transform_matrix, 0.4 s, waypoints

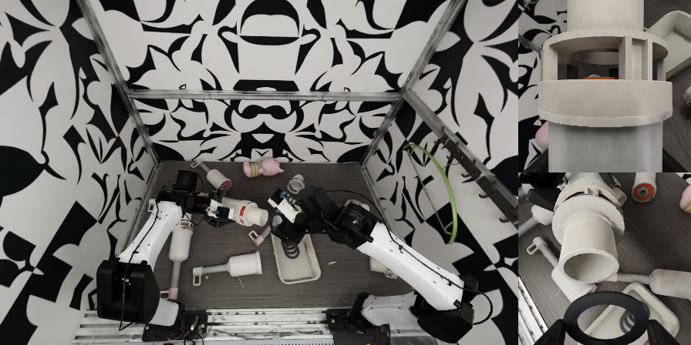R 227 -33 287, 39 52 -76, 79 -62 -2, 64. L 311 118 233, 13 -88 -46, -77 20 -60, 72. Camera -91 66 900, 65 -5 -76, -3 -100 4
right matrix: 0.480 0.785 0.392 0.227 0.586 -0.619 0.523 -0.033 0.653 -0.021 -0.757 0.287; gripper: 0.064
left matrix: -0.619 -0.775 0.126 0.311 -0.432 0.203 -0.879 0.118 0.656 -0.599 -0.460 0.233; gripper: 0.072

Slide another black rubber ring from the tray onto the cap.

right matrix: 0.384 0.836 0.392 0.233 0.574 -0.549 0.608 -0.008 0.723 -0.008 -0.691 0.301; gripper: 0.057
left matrix: -0.620 -0.775 0.125 0.311 -0.431 0.203 -0.879 0.118 0.656 -0.599 -0.460 0.233; gripper: 0.057
